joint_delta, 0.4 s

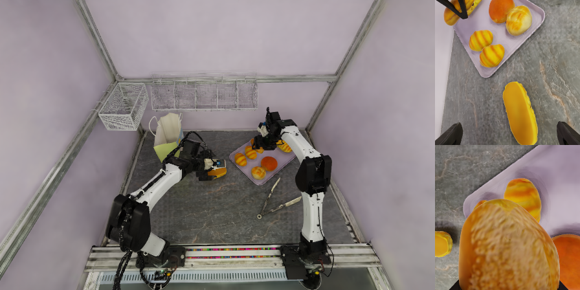R joints 10 128 121 -65 -16 6, 489 -165 137, 23 33 -91, 14 -94 -30, 59. L joints -23 87 65 -26 24 67, 347 80 183, 38 -62 -69, -88 -1 -47, 91. Camera -114 68 900, 64 -1 -77, -2 -100 0

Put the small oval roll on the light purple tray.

R486568535564618420495 L478596611369416438500
